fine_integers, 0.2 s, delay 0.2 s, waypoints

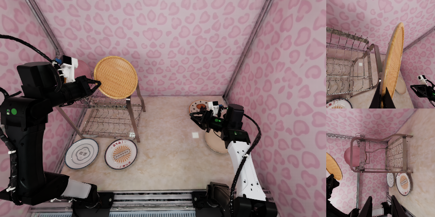R 300 -202 324, 53 82 -22, 0 -27 -96, 25. L 316 194 519, 79 -48 -37, -23 -80 56, 5. Camera -122 -60 890, 64 0 -77, -1 -100 -1
29976,-20205,32402,-17848,3887,-5180,2543,31591,19371,51944,21778,1066,12254,543

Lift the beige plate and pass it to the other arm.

28593,-23568,28528,-18432,5802,-4906,2624,33142,21875,52778,22446,1511,14012,0
